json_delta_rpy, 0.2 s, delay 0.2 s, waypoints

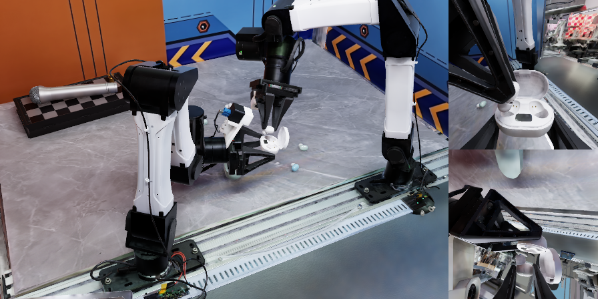R 140 -27 169, -52 41 -75, -27 -91 -31, 19. L 124 -10 117, -32 -95 -4, -95 32 -1, 57. Camera -623 446 790, 71 -34 -61, -42 -91 0

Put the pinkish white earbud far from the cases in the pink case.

{"right": {"position": {"x": -0.6, "y": -2.9, "z": -2.8}, "rotation": {"roll": 0.6, "pitch": 2.5, "yaw": -0.3}, "grip": 0.15}, "left": {"rotation": {"roll": 0.1, "pitch": 0.0, "yaw": -0.3}, "grip": 0.51}}
